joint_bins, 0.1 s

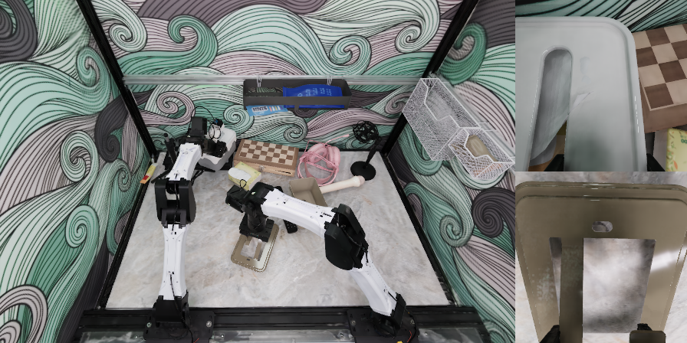R joints 56 133 118 -74 0 75, 256 73 74, 1 1 -100, -34 -94 -2, 52. L joints -2 146 137 -39 17 17, 646 230 128, 64 -31 -70, -43 -90 1, 51. Camera -137 75 878, 65 -1 -76, -1 -100 0

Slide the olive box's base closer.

128 129 127 130 128 128 113 128 128 128 128 128 128 28
